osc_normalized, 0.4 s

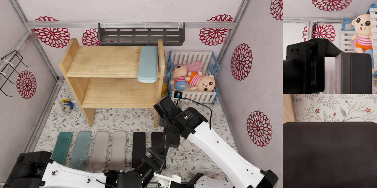R 254 -203 252, 60 -14 -78, -22 -98 1, 69. L 102 -148 273, 73 -68 0, 0 0 -100, 91. Camera -127 -64 883, 64 0 -77, 0 -100 0

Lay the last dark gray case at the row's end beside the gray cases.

[0.041, -0.068, -0.114, 0.008, 0.005, 0.137, 0.39, 0.154, 0.167, 0.280, -0.004, -0.002, 0.046, -1.00]
